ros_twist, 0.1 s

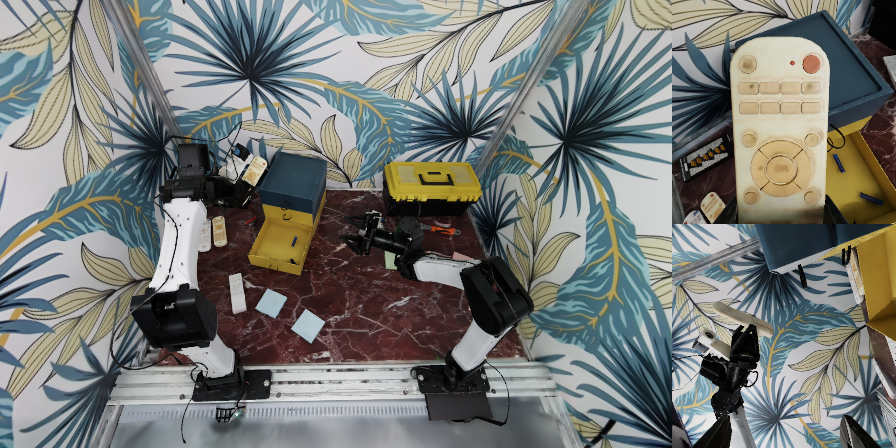R 369 -3 232, 34 94 0, -29 11 -95, 66. L 452 281 323, 69 -36 -62, -55 -83 -13, 44. Camera -113 76 901, 60 -6 -80, -3 -100 5

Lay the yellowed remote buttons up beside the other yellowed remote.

right_twist: {linear: {x: 0.000, y: 0.000, z: 0.000}, angular: {x: 0.00, y: 0.00, z: 0.00}}
right_gripper: {position: 0.067}
left_twist: {linear: {x: 0.071, y: 0.133, z: -0.170}, angular: {x: 0.05, y: 0.95, z: 1.10}}
left_gripper: {position: 0.038}
